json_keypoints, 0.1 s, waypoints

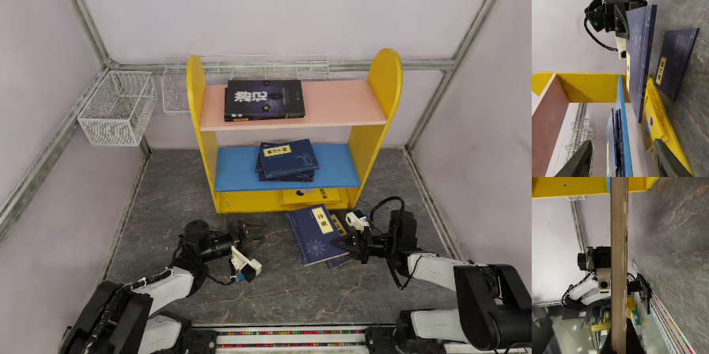R 222 -131 145, 11 99 -9, -9 -8 -99, 6. L 243 79 175, 36 -93 -9, -9 6 -99, 55. Camera -134 71 872, 64 -1 -77, -2 -100 0
{"right": {"points": [208.9, -250.3, 155.4, 222.8, -130.4, 158.0, 220.6, -132.4, 132.2]}, "left": {"points": [199.4, 190.1, 185.6, 239.1, 81.0, 137.3, 246.0, 76.3, 212.2]}}

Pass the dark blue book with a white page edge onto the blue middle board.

{"right": {"points": [220.0, -200.9, 191.9, 232.6, -81.4, 200.1, 232.3, -81.7, 180.1]}, "left": {"points": [191.4, 205.4, 194.7, 232.3, 93.3, 155.0, 233.2, 92.3, 230.5]}}
